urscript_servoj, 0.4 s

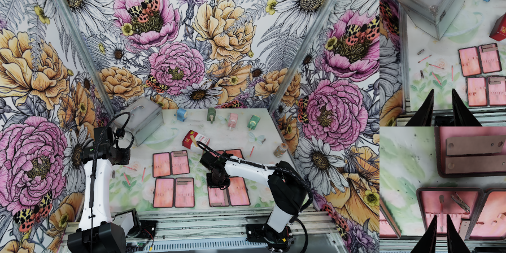R joints 49 102 65 -53 -1 44, 200 -73 29, 0 0 -100, 8 -100 0, 16. L joints 18 64 66 -65 8 16, 250 361 205, 47 1 -88, 0 -100 -1, 31. Camera -130 66 885, 64 0 -76, 3 -100 2
servoj([0.8631, 1.7806, 1.1397, -0.9217, -0.0131, 0.7722]) # right
rq_move(211) # right
servoj([0.3088, 1.1142, 1.1527, -1.1315, 0.1341, 0.2820]) # left
rq_move(171) # left

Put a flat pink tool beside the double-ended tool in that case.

servoj([0.6865, 1.7289, 1.2573, -1.1139, -0.0075, 0.6261]) # right
rq_move(215) # right
rq_move(174) # left
